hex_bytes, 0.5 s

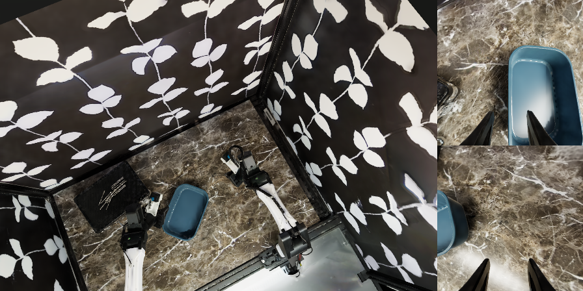R 63 1281 210, -50 83 23, 66 19 73, 41. L -235 1280 53, 38 77 52, 91 -19 -37, 41. Camera 1415, 1 97 25, 100 -1 0

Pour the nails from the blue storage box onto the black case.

8008008008008008008F28038057F57EF7FE8068D0
